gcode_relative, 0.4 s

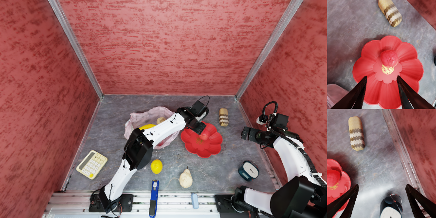R 290 -434 143, 45 -16 -88, -34 -94 0, 96. L 363 -147 125, 28 -46 -84, -72 -69 13, 63. Camera -51 59 798, 63 0 -77, 0 -100 1

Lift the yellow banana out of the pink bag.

T2 G91 G1 X13.8 Y50.3 Z18.9 A3.3 B-0.1 C-7.5 S62.2
